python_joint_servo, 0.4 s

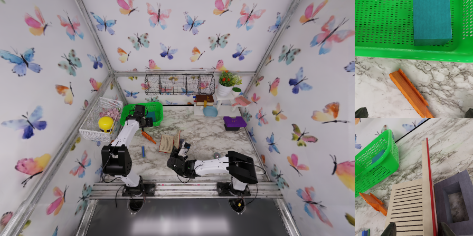R joints 78 103 57 5 59 73, 227 62 138, 92 19 -35, -4 -82 -56, 40. L joints -2 93 79 -45 -7 -12, 405 306 179, 51 10 -85, 19 -98 0, 95. Camera -124 59 888, 64 0 -77, 0 -100 0
right.servo_j([1.360, 1.796, 0.989, 0.086, 1.033, 1.279])
right.gripper.move(0.040)
left.servo_j([-0.040, 1.629, 1.376, -0.786, -0.117, -0.211])
left.gripper.move(0.095)

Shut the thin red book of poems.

right.servo_j([1.381, 1.941, 1.223, -0.118, 1.094, 0.815])
right.gripper.move(0.039)
left.gripper.move(0.096)
